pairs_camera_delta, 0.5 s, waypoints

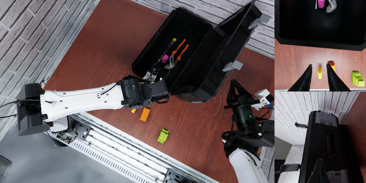R 354 -31 545, -13 -96 24, 0 24 97, 0. L 26 1 655, 14 -11 98, 87 49 -7, 34. Camera 754, -1 -22 -97

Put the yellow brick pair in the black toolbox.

R: position x=+0 y=+0 z=+0 | L: position x=-42 y=+67 z=-1 rotation rx=-0.3 ry=+1.3 rz=-4.7 grip=+1
